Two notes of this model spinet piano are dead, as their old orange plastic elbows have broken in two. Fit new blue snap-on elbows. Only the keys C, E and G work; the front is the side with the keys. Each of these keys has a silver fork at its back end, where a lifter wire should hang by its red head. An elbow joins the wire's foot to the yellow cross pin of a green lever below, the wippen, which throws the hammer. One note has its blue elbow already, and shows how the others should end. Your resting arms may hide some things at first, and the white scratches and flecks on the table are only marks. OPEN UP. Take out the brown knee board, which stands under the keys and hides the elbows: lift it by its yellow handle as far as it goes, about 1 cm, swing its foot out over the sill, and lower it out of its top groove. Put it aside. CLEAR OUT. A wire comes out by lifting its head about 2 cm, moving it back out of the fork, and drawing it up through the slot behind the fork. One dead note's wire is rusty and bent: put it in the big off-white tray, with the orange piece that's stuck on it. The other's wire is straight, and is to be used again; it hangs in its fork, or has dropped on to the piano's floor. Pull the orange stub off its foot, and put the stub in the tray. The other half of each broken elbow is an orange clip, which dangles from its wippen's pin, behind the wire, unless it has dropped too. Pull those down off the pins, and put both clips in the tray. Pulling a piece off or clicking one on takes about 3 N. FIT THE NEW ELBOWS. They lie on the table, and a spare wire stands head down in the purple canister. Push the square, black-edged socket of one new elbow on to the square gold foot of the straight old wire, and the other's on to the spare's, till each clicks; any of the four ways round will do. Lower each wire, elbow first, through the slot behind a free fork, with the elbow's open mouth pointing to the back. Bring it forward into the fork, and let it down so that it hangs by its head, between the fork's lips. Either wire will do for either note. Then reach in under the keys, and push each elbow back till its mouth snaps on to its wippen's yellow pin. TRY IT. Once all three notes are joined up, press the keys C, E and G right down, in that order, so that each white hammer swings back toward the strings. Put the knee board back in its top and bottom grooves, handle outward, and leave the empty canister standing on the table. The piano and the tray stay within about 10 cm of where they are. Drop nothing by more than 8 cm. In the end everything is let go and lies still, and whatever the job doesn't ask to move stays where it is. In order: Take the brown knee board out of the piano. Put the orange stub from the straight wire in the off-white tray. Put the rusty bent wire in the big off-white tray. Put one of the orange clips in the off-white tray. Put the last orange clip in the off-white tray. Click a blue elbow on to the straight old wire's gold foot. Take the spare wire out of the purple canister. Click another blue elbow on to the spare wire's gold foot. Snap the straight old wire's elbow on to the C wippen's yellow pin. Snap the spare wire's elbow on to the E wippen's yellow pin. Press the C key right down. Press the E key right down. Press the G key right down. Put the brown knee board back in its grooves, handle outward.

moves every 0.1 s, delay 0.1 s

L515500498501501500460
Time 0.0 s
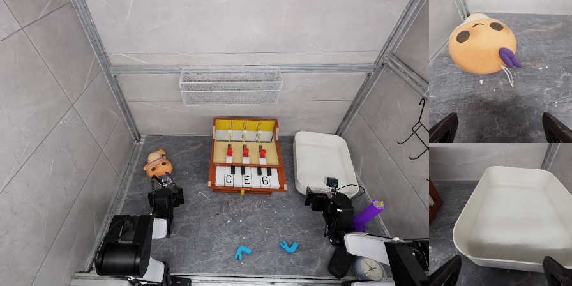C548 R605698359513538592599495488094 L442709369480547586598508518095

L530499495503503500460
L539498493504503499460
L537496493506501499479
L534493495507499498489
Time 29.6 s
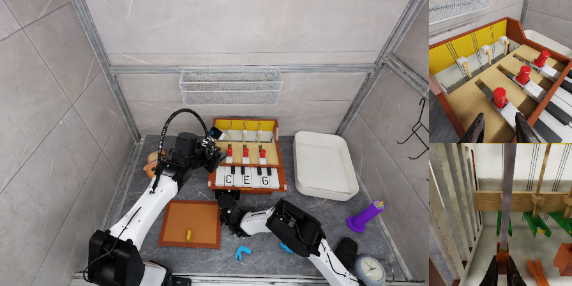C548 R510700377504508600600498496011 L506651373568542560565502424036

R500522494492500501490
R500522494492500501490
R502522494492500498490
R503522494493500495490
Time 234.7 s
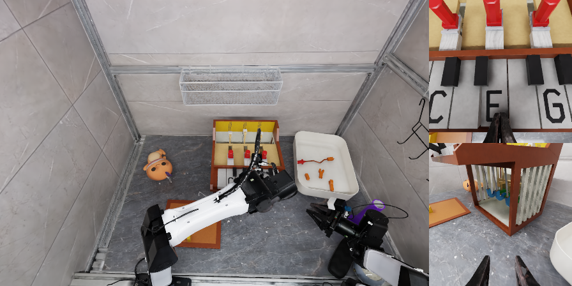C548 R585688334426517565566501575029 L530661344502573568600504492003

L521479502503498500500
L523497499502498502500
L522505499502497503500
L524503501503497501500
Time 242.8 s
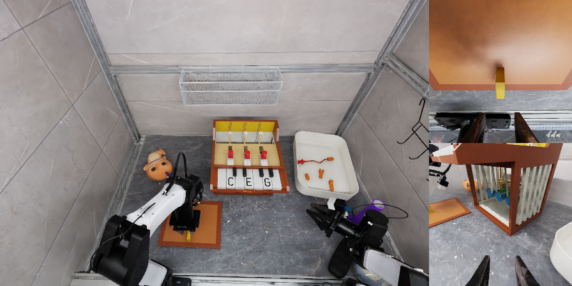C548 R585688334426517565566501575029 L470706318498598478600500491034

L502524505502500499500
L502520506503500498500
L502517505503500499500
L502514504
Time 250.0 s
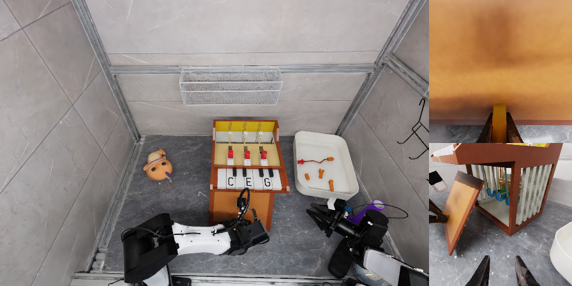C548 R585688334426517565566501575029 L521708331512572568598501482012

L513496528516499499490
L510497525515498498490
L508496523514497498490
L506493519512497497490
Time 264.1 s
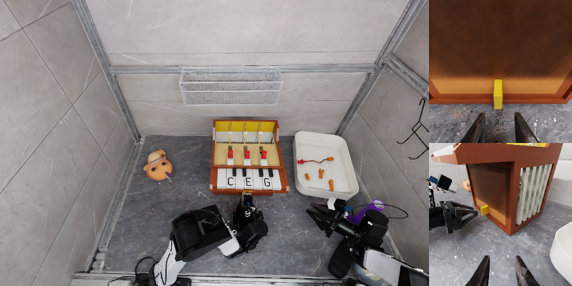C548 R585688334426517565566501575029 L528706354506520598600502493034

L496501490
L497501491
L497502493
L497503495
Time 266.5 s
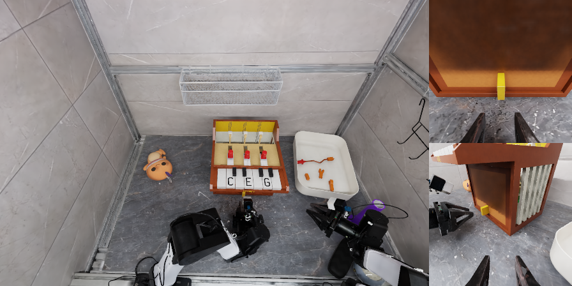C548 R585688334426517565566501575029 L527706351504521598600503495034

done
